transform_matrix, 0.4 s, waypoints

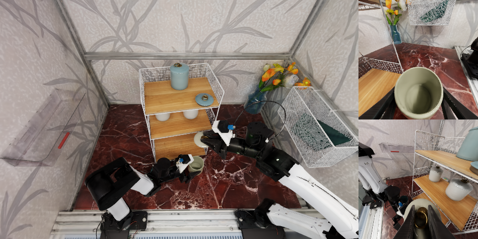R 220 -38 357, 42 88 -23, 91 -41 9, 25. L 216 -15 120, 38 -90 -21, -92 -38 -1, 74. Camera -118 66 880, 63 -1 -77, -1 -100 1
right matrix: 0.017 0.906 0.423 0.220 0.242 -0.415 0.877 -0.038 0.970 0.087 -0.226 0.357; gripper: 0.025
left matrix: 0.070 -0.923 0.377 0.216 -0.193 -0.383 -0.903 -0.015 0.979 -0.010 -0.205 0.120; gripper: 0.074

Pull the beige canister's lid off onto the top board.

right matrix: 0.076 0.780 0.621 0.259 0.217 -0.620 0.754 0.011 0.973 0.077 -0.217 0.481; gripper: 0.000
left matrix: 0.095 -0.894 0.438 0.218 -0.188 -0.448 -0.874 -0.081 0.978 0.001 -0.210 0.098; gripper: 0.062
